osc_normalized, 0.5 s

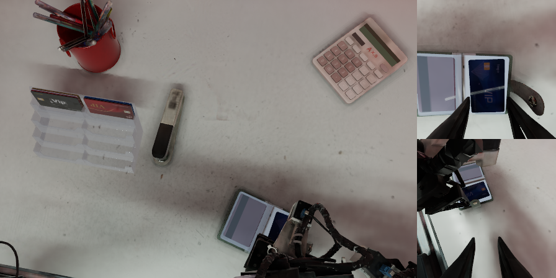R 156 -254 66, 35 57 -75, 85 -53 -1, 37. L 163 -125 20, 32 -8 -94, -20 -98 1, 56. Camera 158 -5 817, 23 6 -97, 18 -98 -1

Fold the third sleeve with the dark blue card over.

[0.000, 0.000, 0.000, 0.000, 0.000, 0.000, 0.17, -0.001, 0.034, 0.066, -0.451, 0.095, -0.003, 0.00]
